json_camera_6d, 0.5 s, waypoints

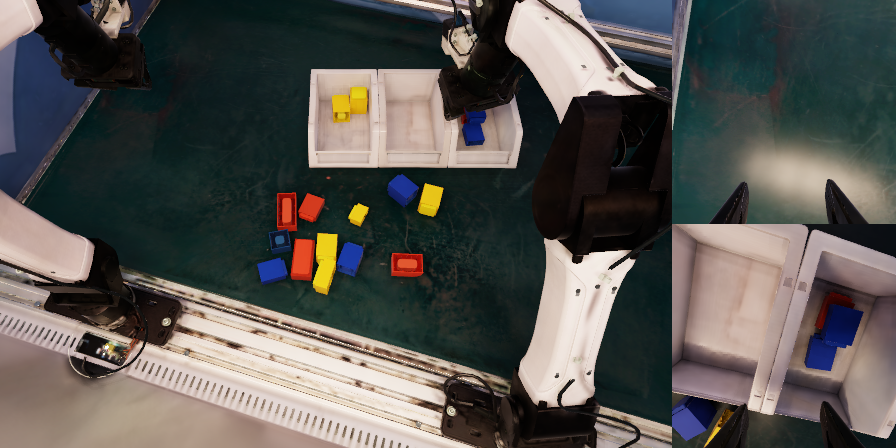R 209 -189 744, -1 24 97, 96 -26 7, 48. L -328 -224 719, 3 12 99, 100 2 -3, 52. Camera 699, -1 -44 -90
{"right": {"position": [0.209, -0.189, 0.744], "rotation": [-0.267, -0.936, 0.230, 0.964, -0.258, 0.070], "gripper": 0.048}, "left": {"position": [-0.328, -0.224, 0.719], "rotation": [0.026, -0.992, 0.121, 0.999, 0.022, -0.032], "gripper": 0.052}}

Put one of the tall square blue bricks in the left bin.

{"right": {"position": [0.126, -0.098, 0.719], "rotation": [-0.683, -0.713, 0.159, 0.722, -0.628, 0.290], "gripper": 0.048}, "left": {"position": [-0.328, -0.225, 0.719], "rotation": [0.025, -0.992, 0.121, 0.999, 0.022, -0.030], "gripper": 0.052}}
